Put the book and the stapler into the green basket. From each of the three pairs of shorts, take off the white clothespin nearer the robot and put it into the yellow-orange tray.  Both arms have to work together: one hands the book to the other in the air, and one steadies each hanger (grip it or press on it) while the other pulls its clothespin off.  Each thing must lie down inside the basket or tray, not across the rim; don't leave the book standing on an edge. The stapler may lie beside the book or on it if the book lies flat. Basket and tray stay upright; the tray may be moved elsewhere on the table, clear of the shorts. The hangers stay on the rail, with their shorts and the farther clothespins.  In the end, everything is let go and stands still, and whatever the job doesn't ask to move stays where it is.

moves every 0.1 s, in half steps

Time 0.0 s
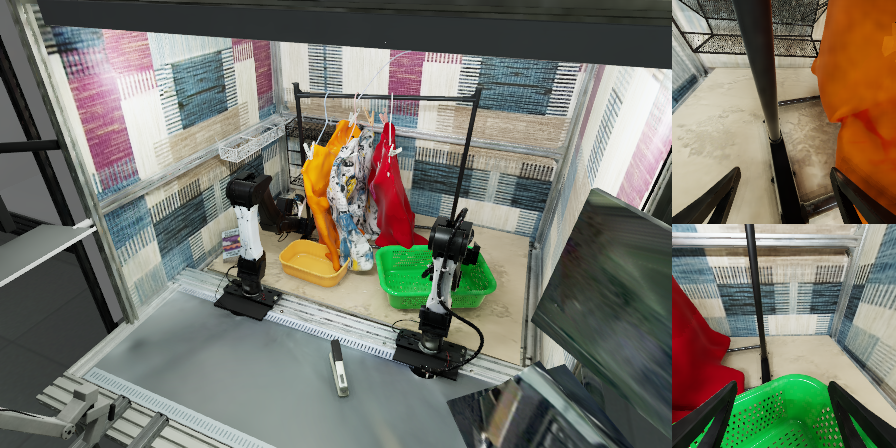C532 R602696553543505590590503457090 L463720615541549577589496455090

L470496496493494510500
L439494493487490518500
L436488493486490520500
L425486490486488523500
L424494480480486528500
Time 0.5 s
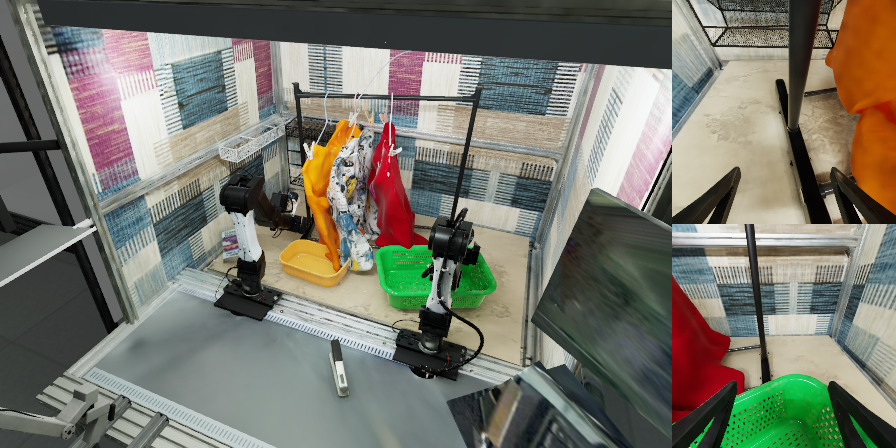C532 R602696553543505590590503457090 L453718613533557576592501460090

L421498475479486527500
L418498469477486528495
L414498462476486530495
L416500459476486530500
L416496454476486530500
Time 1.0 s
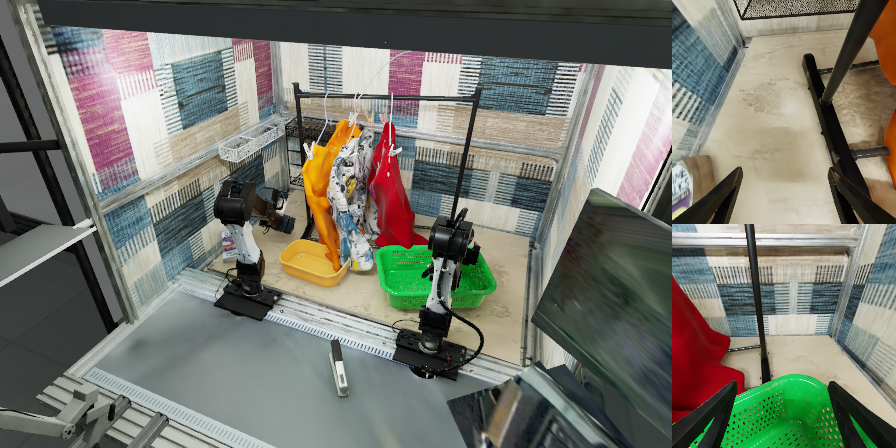C532 R602696553543505590590503457090 L438717608516569570594511468085

L418496449476486530500
L416494448476486530500
L416492445476486530500
L418492444476486530500
L423490444477488528500
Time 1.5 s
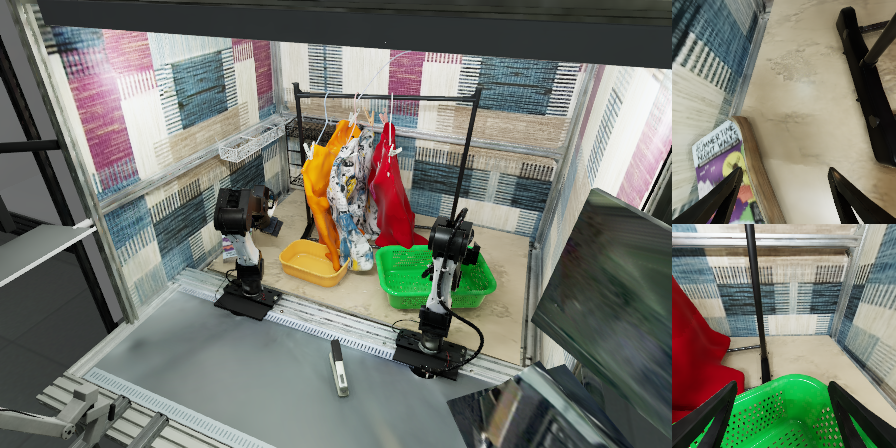C532 R602696553543505590590503457090 L423717599497579561594522476085

L443492455482492521500
L450488462484492518495
L457488466486494517495
L459482470489492514500
L463480475492494514500
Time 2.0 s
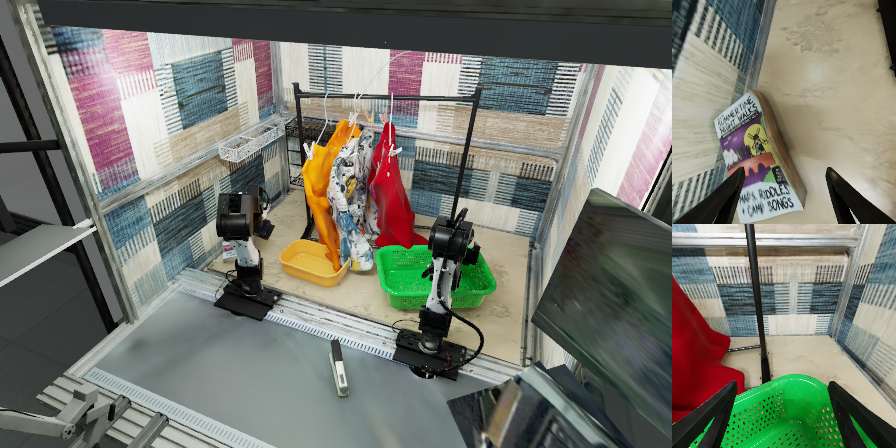C532 R602696553543505590590503457090 L415717592487583553593529478081

L469482480493494513500
L472484483493496510500
L475484486494496508500
L476482487496496507500
L477480489497496508500
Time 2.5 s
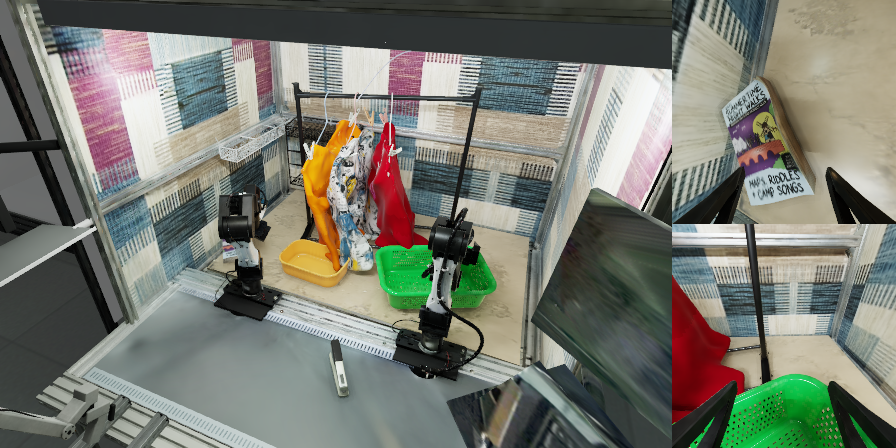C532 R602696553543505590590503457090 L412716589482585549592532478081

L479480490497496508500
L482480493499496507500
L487482496500498506500
L490482499
L492482500
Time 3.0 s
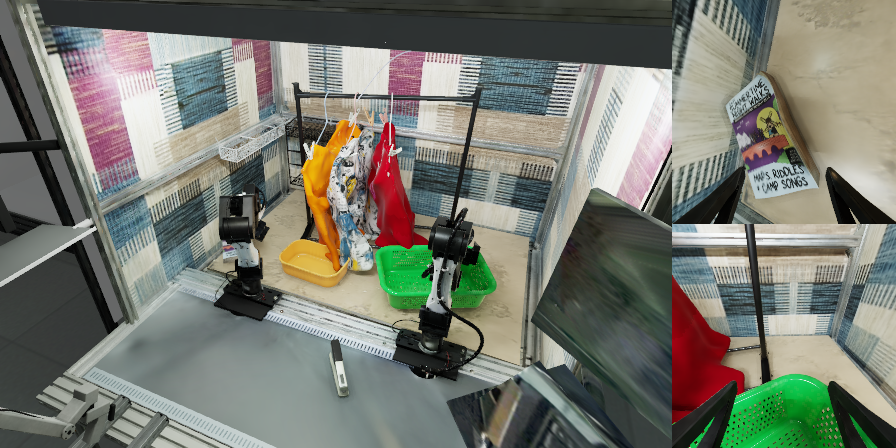C532 R602696553543505590590503457090 L410716587480585548592534478081

L492484500
L492484500
L493484501
L496490501
L497496500
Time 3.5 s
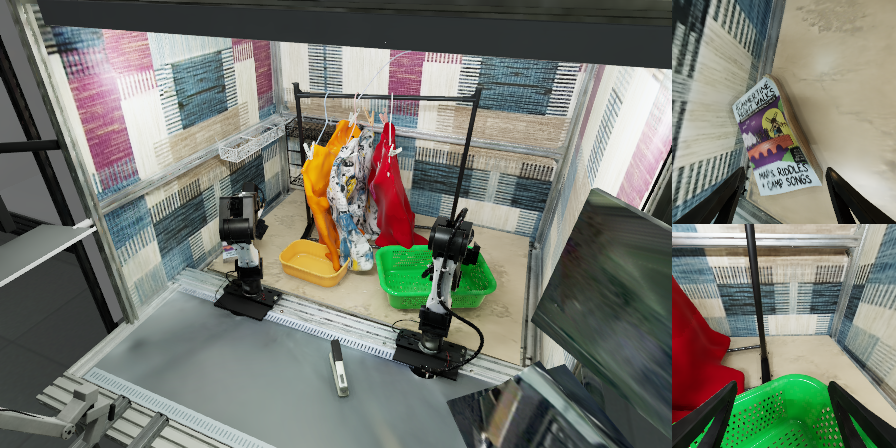C532 R602696553543505590590503457090 L409714588479585549591535479081

hold
hold
hold
hold
L497526503
L496552504
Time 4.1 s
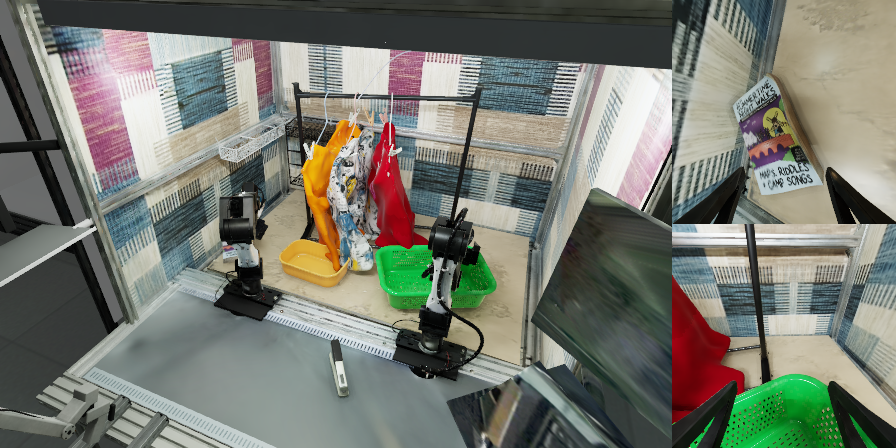C532 R602696553543505590590503457090 L409714588478584549591535480081

L494576503
L494592500
L483564503
L473534507507506499500
L472508506510518499500
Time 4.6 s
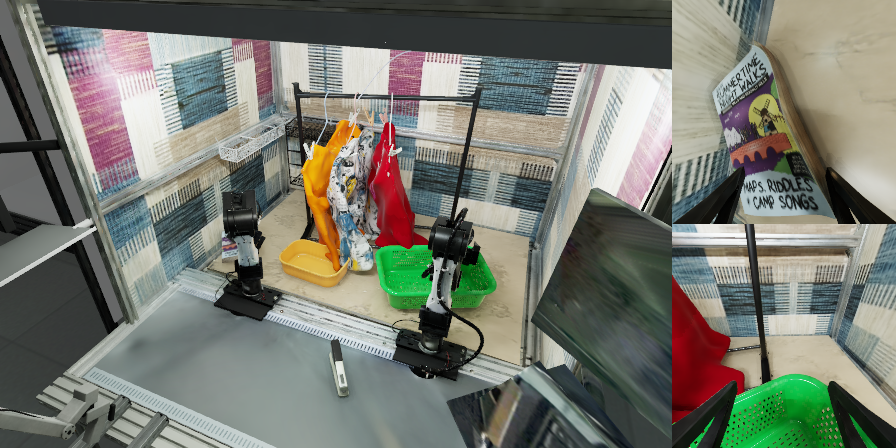C532 R602696553543505590590503457090 L405726586478586546592534480081

L477504497507532499500
L480504492506542500500
L482504490504548501500
L486506492504552501500
L490508493503556500500
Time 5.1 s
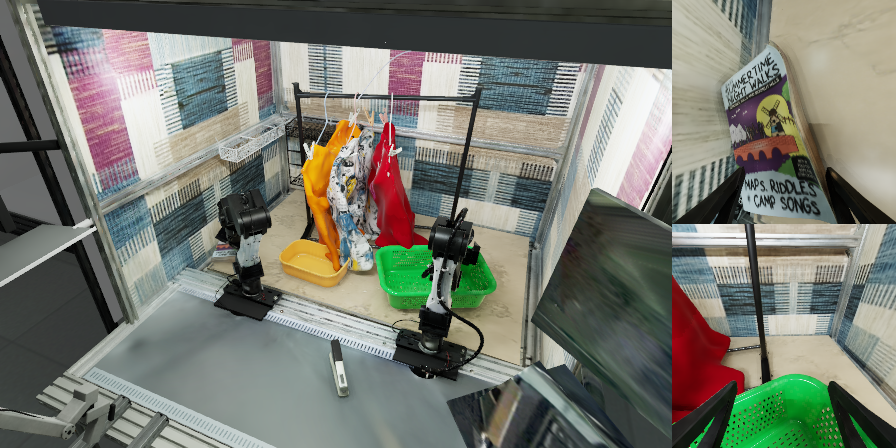C532 R602696553543505590590503457090 L396726583486585551587535465081

L493508496501556499500
L494504500501558499500
L493502501504558499500
L493502501504556499500
L496504504504554496500
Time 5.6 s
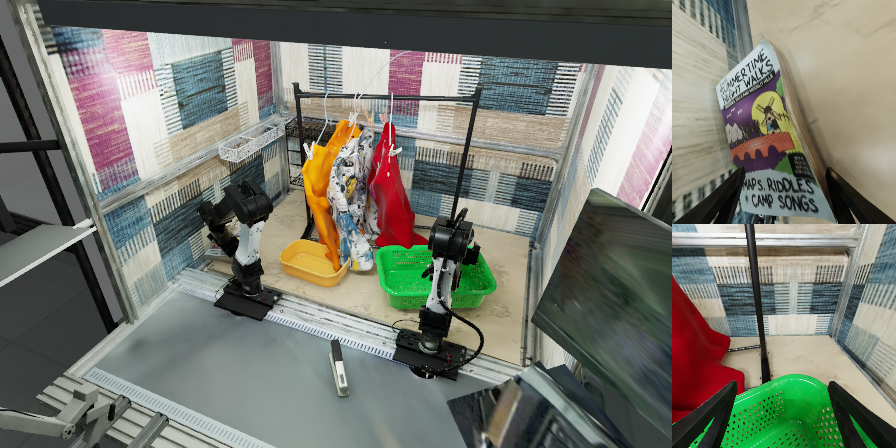C532 R602696553543505590590503457090 L390727582499586552575535443081

L497504506504554496500
L514504511504542496500
L530504518506532494500
L545502537507522493500
L548502551506514492500
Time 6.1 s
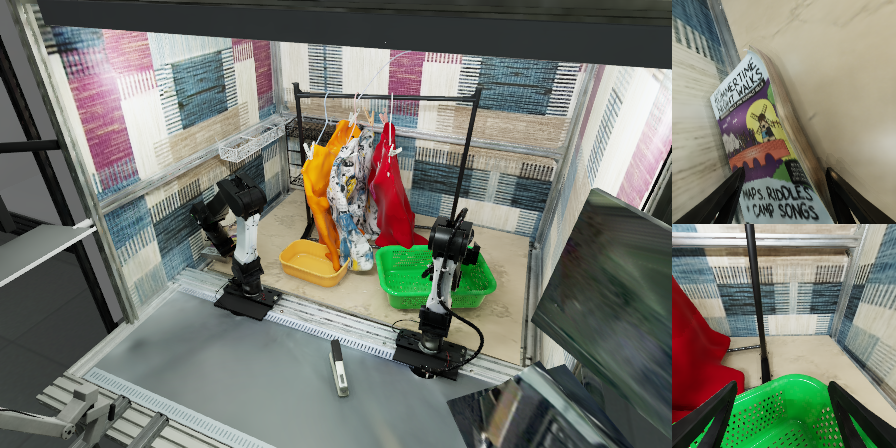C532 R602696553543505590590503457090 L390727585508586551562536430081

L543502556504508490500
L531502551504502490500
L521504541503498492500
L518504532501496493500
L518506527499496493500
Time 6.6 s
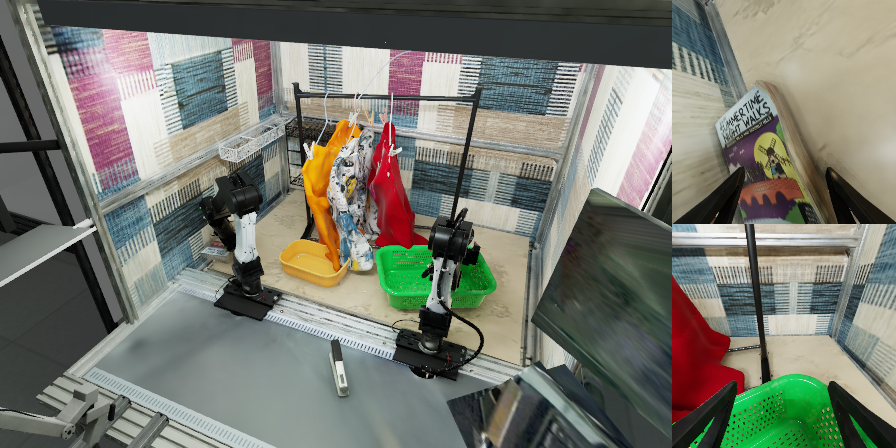C532 R602696553543505590590503457090 L394727593510585552560537429081

L518506524499498493500
L518506521499498493500
L517508520499498493500
L517508520499498493500
L516508516499498493500
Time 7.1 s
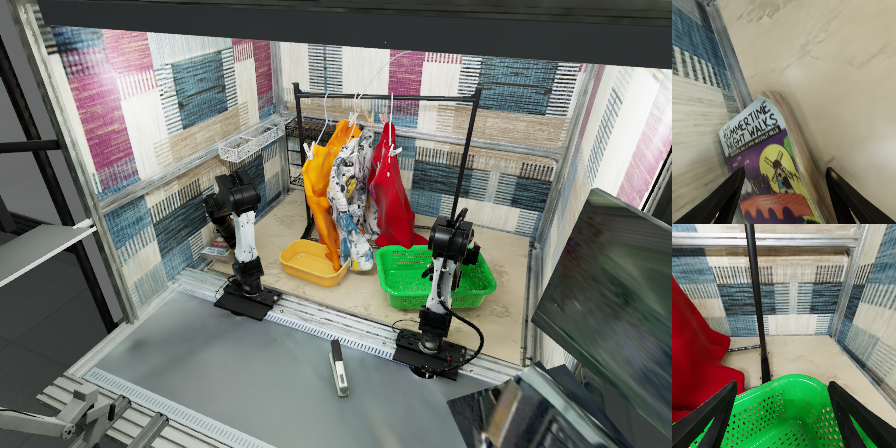C532 R602696553543505590590503457090 L395727596510585552560537429081

L516508510499500493500
L514506506499500493500
L513506504499500493500
L514508503499500493500
L514508503499500493500
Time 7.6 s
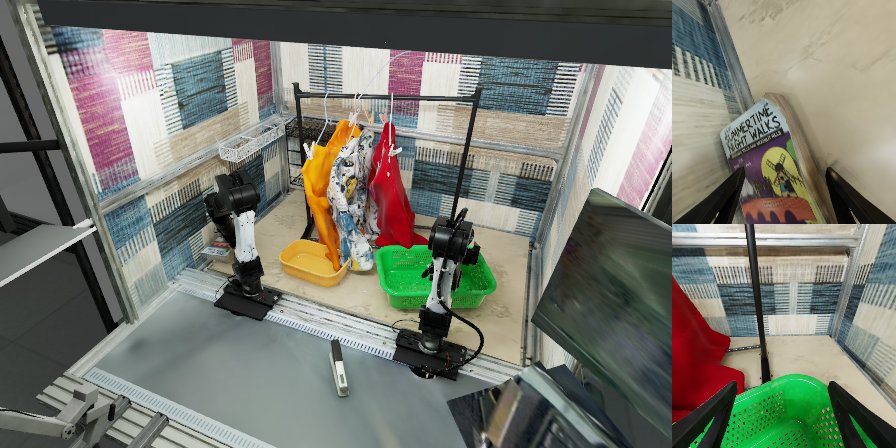C532 R602696553543505590590503457090 L395727597510585552561536429081

L513508501500500494500
L510506501
L508504500
L508504497
L507506496
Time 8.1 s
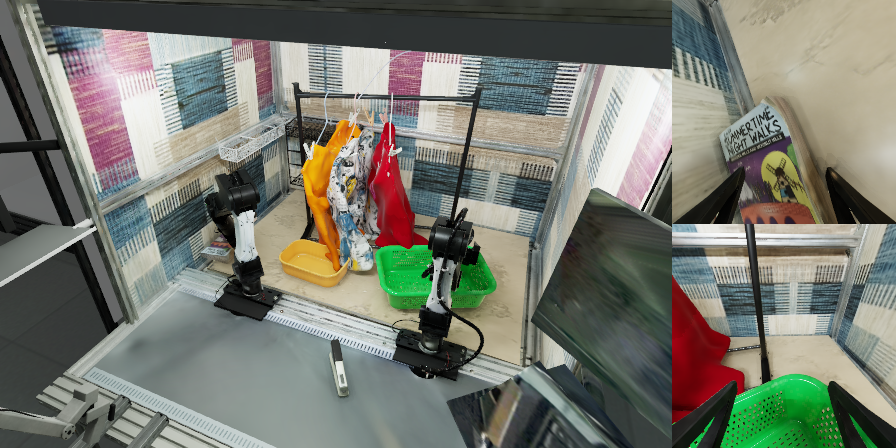C532 R602696553543505590590503457090 L396727598510584553562536430081

L508506494
L507504496
L504502496
hold
hold
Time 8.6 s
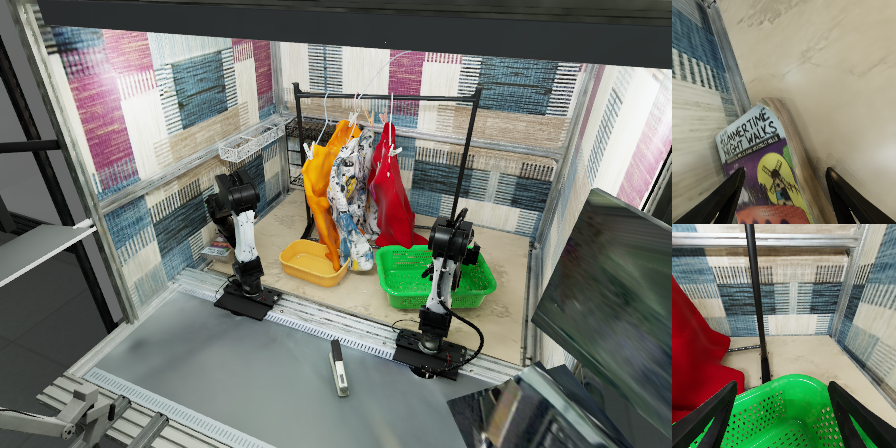C532 R602696553543505590590503457090 L397728598512584552562535430081

hold
hold
L490496493503492508500
L480492489506482517500
L467478493510474524500
L455460506513468532500
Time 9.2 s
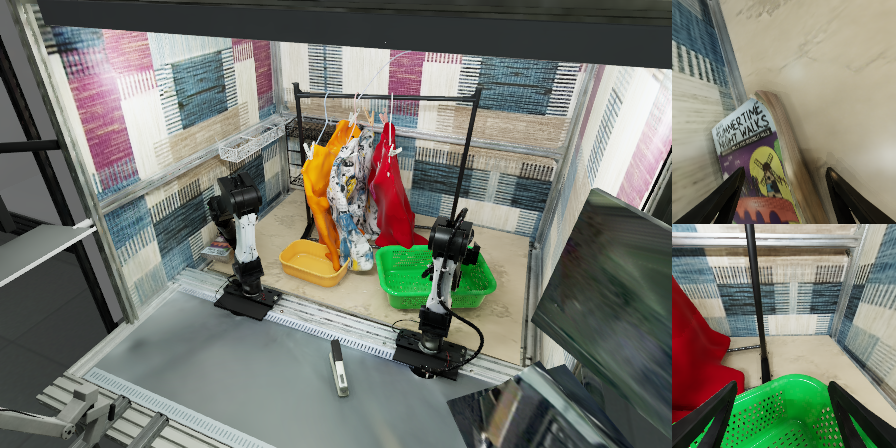C532 R602696553543505590590503457090 L396728595505584554564538434081

L448452513516464535500
L449454511514462537500
L449458506514458537500
L448458507514458537500
L453466504511466528500
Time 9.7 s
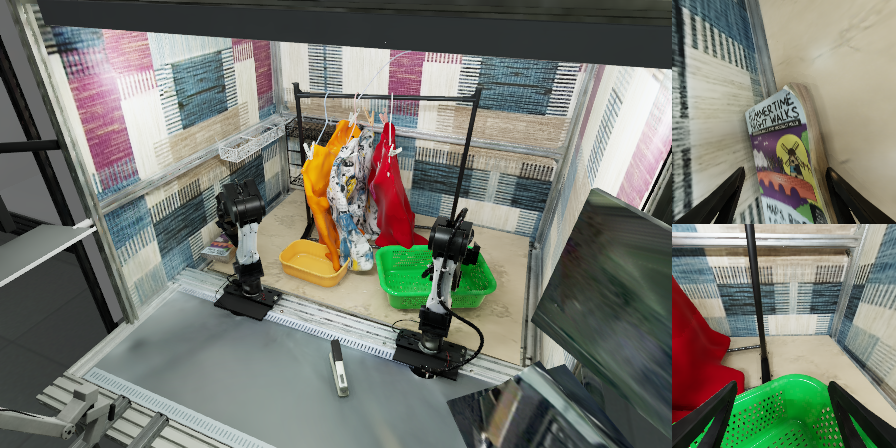C532 R602696553543505590590503457090 L392722596482579558566554448081

L459472504510474521500
L466478503509482514500
L470478504507486513500
L472478506507488513500
L473478507507490513500
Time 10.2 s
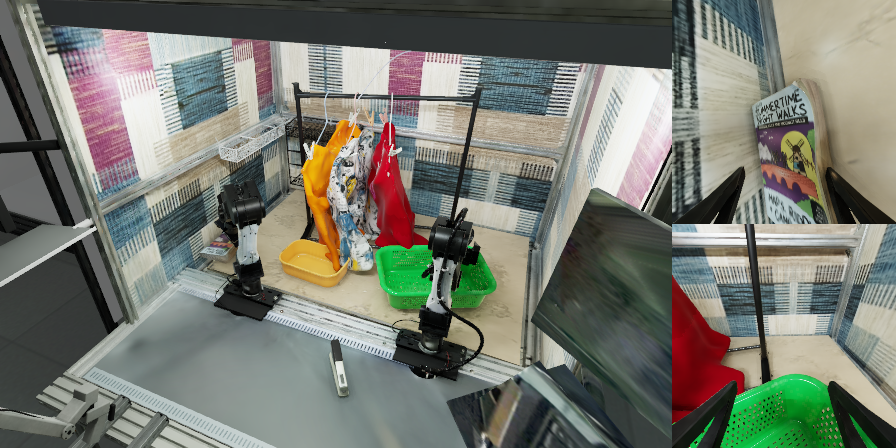C532 R602696553543505590590503457090 L391721596476578558568556453081

L476480507507490513500
L483486506504494510500
L492492503
hold
L506500500
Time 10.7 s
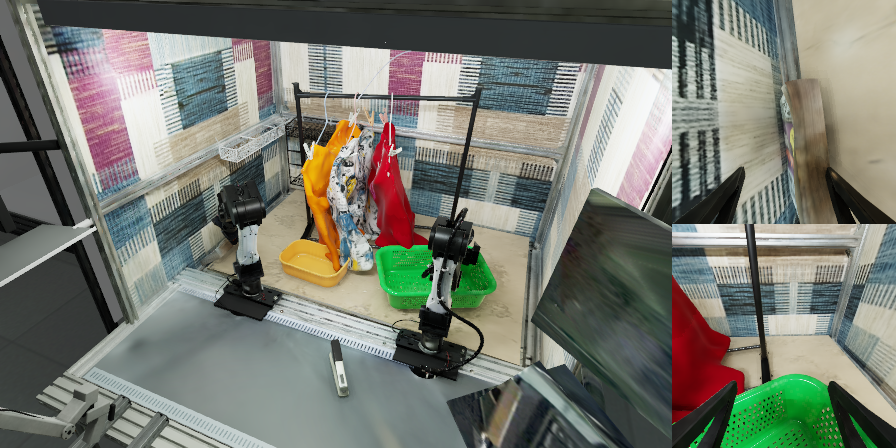C532 R602696553543505590590503457090 L387719597468575559566562457081

L506500500
L506500500
L506502500
L506502500
L506502500
L506502500
L506502500
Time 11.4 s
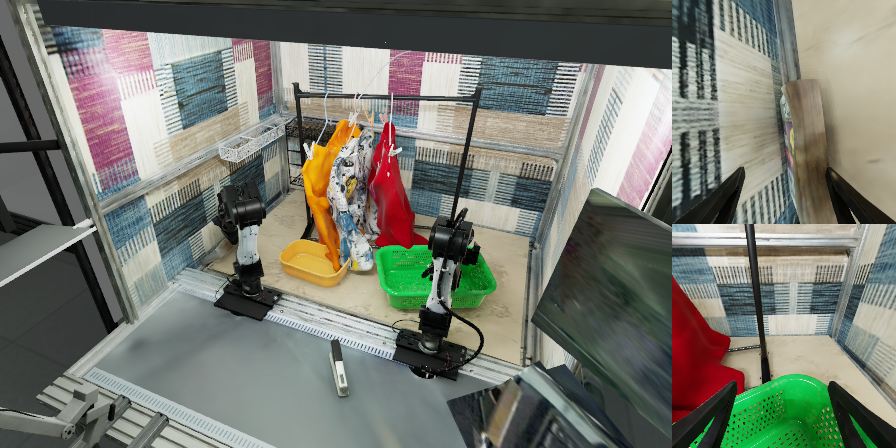C532 R602696553543505590590503457090 L387719597469575559566562457081

hold
hold
hold
hold
hold
L504498496504490507500
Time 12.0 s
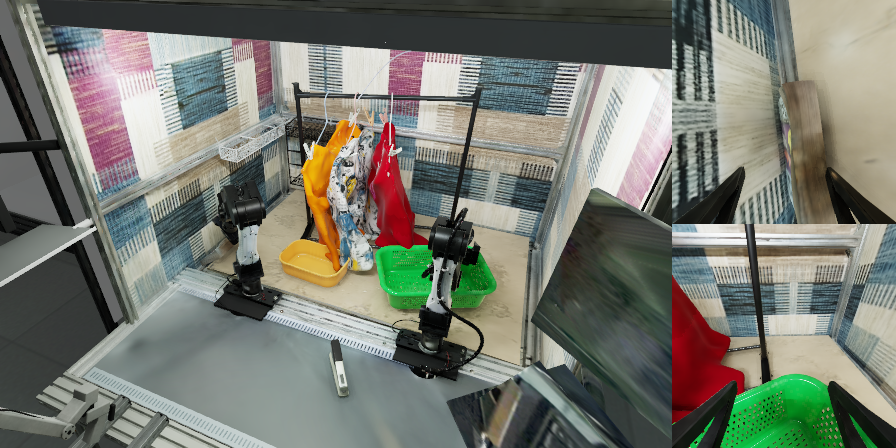C532 R602696553543505590590503457090 L388719597470575559566561456081

L511498491509480517500
L513500484510470524500
L503502477511462528500
L483508483511462523500
L470514487511468520500
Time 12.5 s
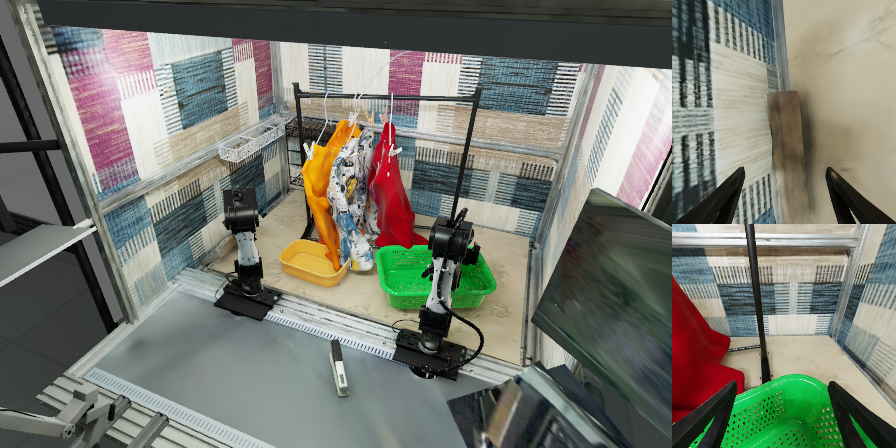C532 R602696553543505590590503457090 L395721595458569559562569463081

L459518496510474513500
L456522502507482510500
L452518509507486507500
L449512511507488507500
L459506510506492506500
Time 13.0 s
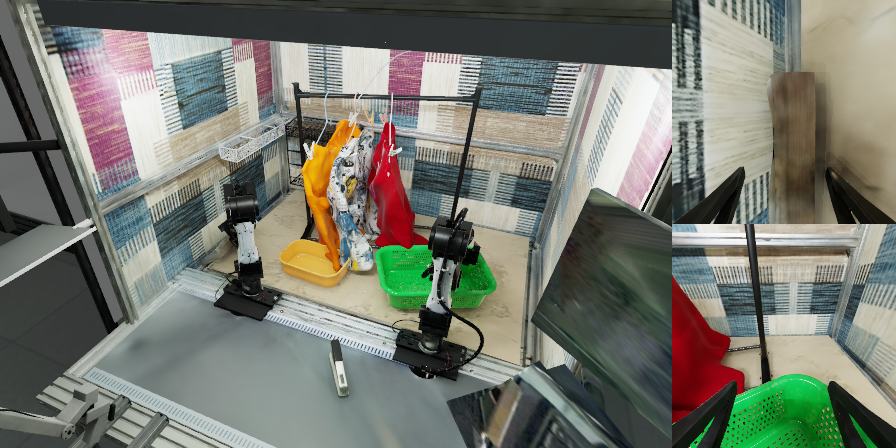C532 R602696553543505590590503457090 L389725596451567556563572470081

L467506510506496506492
L472506511504498504492
L473508510503498506487
L479506507501500504491
L483504506504500504486
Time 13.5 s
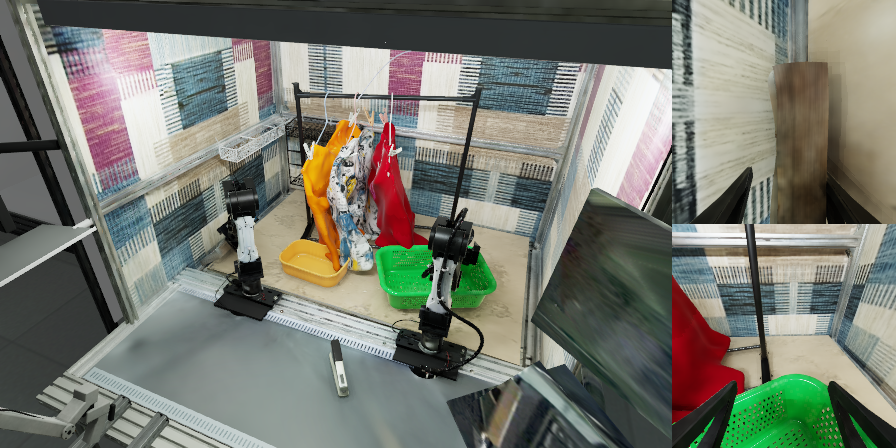C532 R602696553543505590590503457090 L386727597451566556563572470063

L487504504503498503491
L490504501504496504486
L489498500506496506491
L492494500506494506486
L492490500506494508490
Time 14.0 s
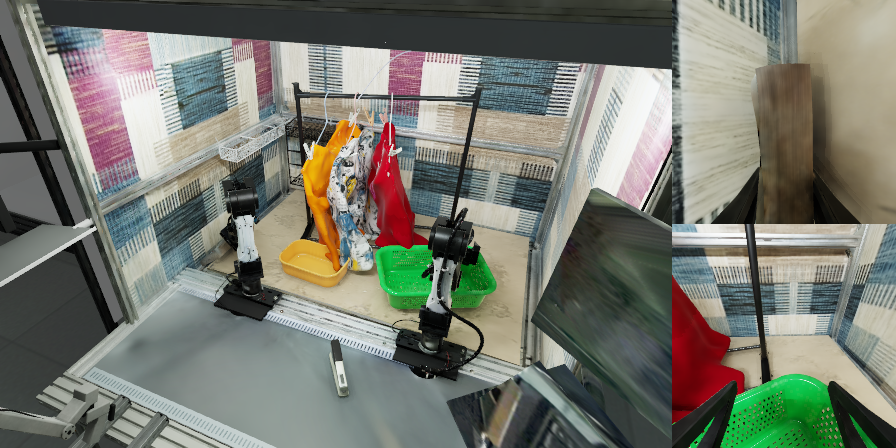C532 R602696553543505590590503457090 L387729597453568557563570468041

L489490500506494508484
L484488499506492508484
L484488499506492508484
L483486500506492508492
L483488500506492508492
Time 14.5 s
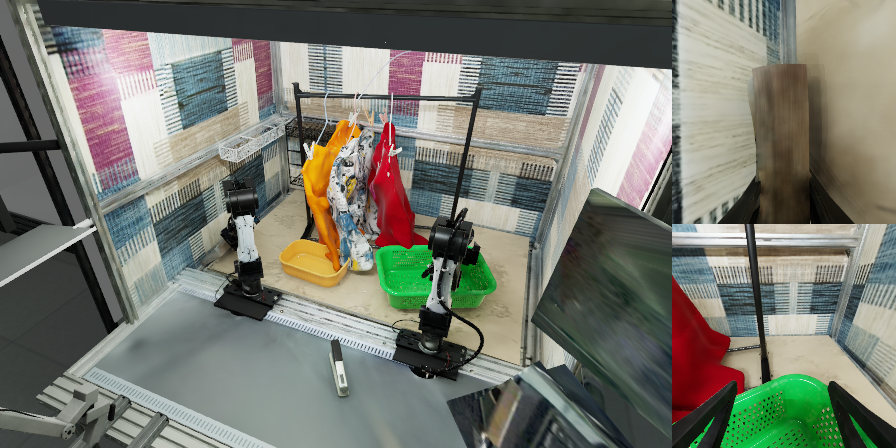C532 R602697553543505590590503457090 L387730597453568557564570468037

L483488500506492508492
L484488499506492508490
L483488500504494507490
L484488501504494507490
L489488503503496506490
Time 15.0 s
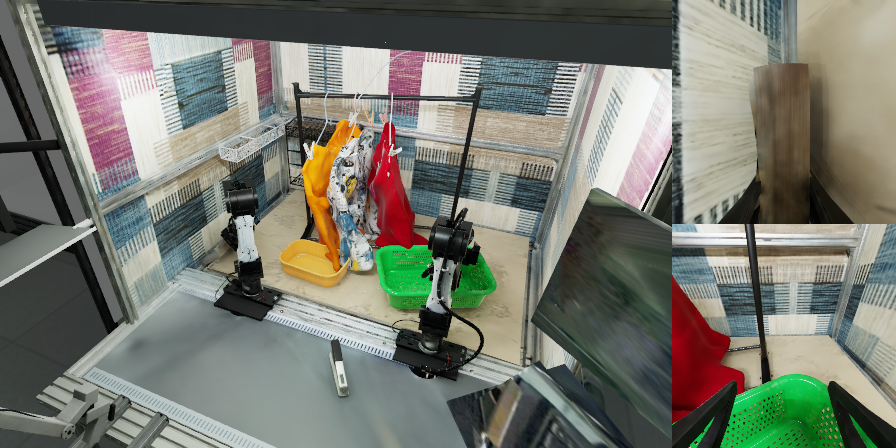C532 R602697553543505590590503457090 L387730596452567557563571469037

L489488503503496506490
L490488504503496506490
L490488504503496506490
L490488504503496506490
L490488504503498506490
L490490504503498506490
L490490504504498504490
L490490504
L490490504
L490490504
L490490504
R473488490500494500500 L497472500
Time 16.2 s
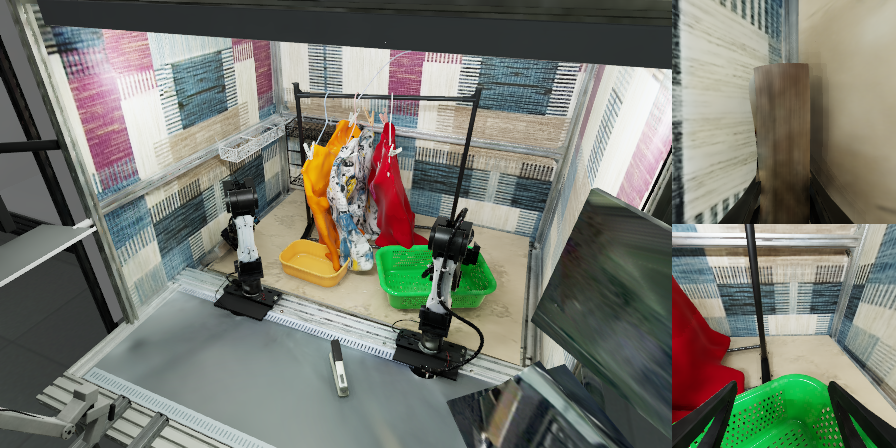C532 R602697553543505590590503457090 L387729596452567556563571470037

R449476480501490499500 L503456497
R432466472501486499500 L507442493
R422472473501484499500 L514438494
R421490475496484501500 L520442497501498496490
R418508478490484501500 L524446499500498492490
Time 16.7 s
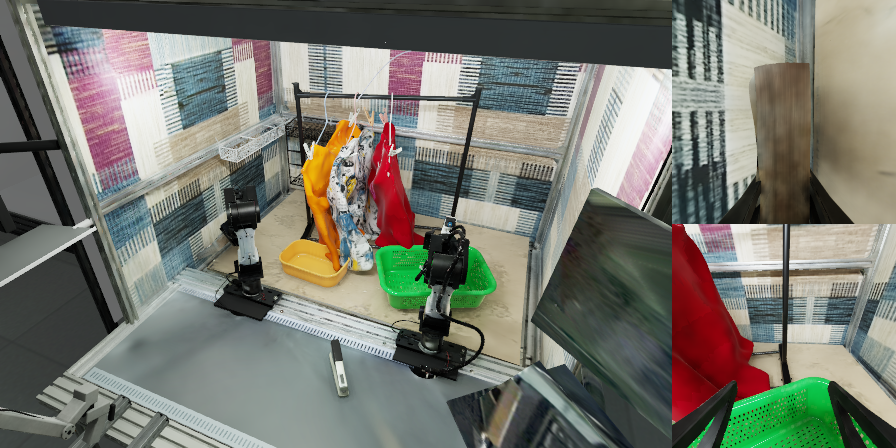C532 R587687548531499595595504469090 L387719594446563556559576472037

R446516483489490503500 L523466500500500489490
R448518487490490501495 L525472497500496483490
R441522489489488500495 L530474496499494479490
R418518486492482500500 L535466493499494476490
R445508487496490499500 L531476494500496477490
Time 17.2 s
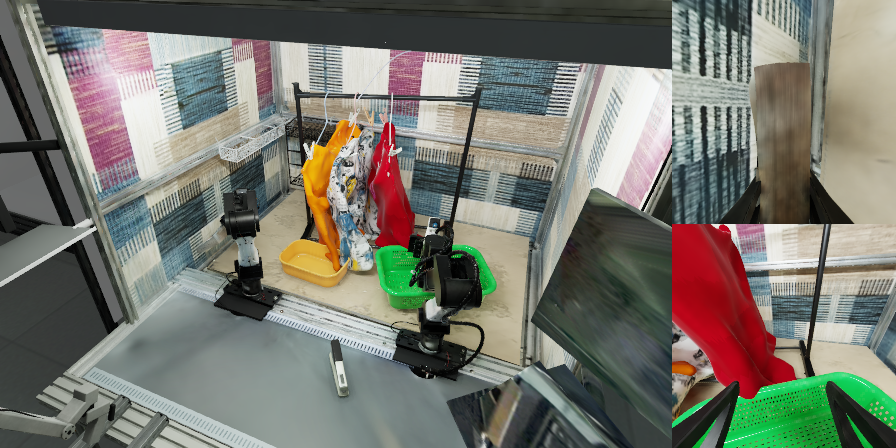C532 R571687546517501598598504483086 L388710593444563554561575477037

R448508490496490499500 L534482489499492473490
R443510492494490497500 L537488486496488467490
R421504492497482497500 L541482484496484465490
R446502492499490496500 L540490489496490467490
R450500493500492497500 L540498480494488466490
